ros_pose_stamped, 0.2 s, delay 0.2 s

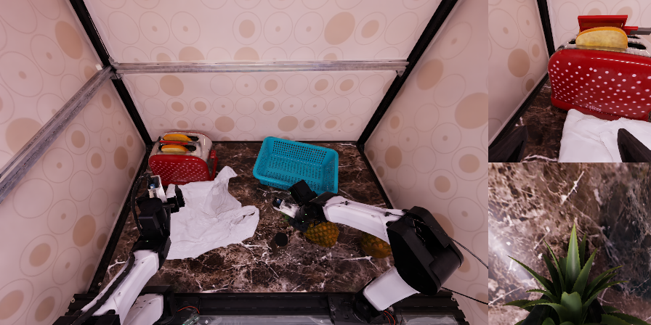R 290 -141 27, 26 9 -96, 85 -49 18, 29. L 338 351 172, 93 27 -26, 26 -96 -6, 89. Camera -53 64 796, 64 0 -77, -1 -100 0
right_pose: {position: {x: 0.2902, y: -0.1413, z: 0.0270}, orientation: {x: 0.852, y: 0.506, z: 0.136, w: 0.026}}
right_gripper: {position: 0.0286}
left_pose: {position: {x: 0.3382, y: 0.3515, z: 0.1720}, orientation: {x: -0.788, y: -0.086, z: -0.601, w: 0.103}}
left_gripper: {position: 0.0886}

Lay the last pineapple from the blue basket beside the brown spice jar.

right_pose: {position: {x: 0.3104, y: -0.1212, z: 0.0366}, orientation: {x: 0.834, y: 0.513, z: 0.204, w: 0.025}}
right_gripper: {position: 0.0000}
left_pose: {position: {x: 0.3383, y: 0.3515, z: 0.1722}, orientation: {x: -0.788, y: -0.086, z: -0.601, w: 0.103}}
